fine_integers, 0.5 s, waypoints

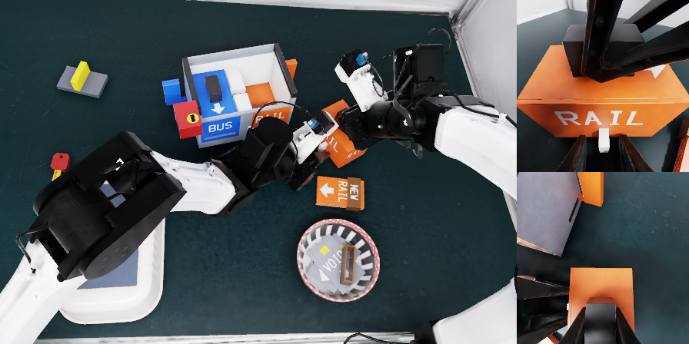R 405 -235 82, 50 28 -82, 49 -87 0, 22. L 383 -194 17, 46 -80 -39, -87 -49 -1, 29. Camera 1 2 714, 43 -10 -90, -5 -99 9
40536,-23480,8241,-27611,-7224,-8768,2200,38308,-19379,1709,19357,-11380,12913,2907

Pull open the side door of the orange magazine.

40630,-23526,8342,-27636,-7228,-8814,0,38234,-19404,1613,19396,-11314,12844,1707
